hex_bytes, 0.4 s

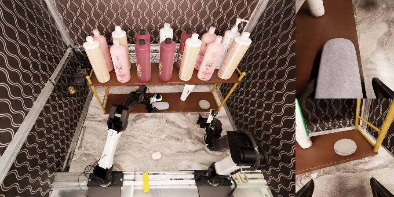R 397 817 486, 18 30 94, 98 7 -21, 92. L 64 857 605, 81 58 -1, 1 -3 -100, 86. Camera 907, -1 78 63, 100 2 0

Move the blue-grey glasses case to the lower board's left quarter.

8008008008008008000007FC7F37EE8038027FB3E6
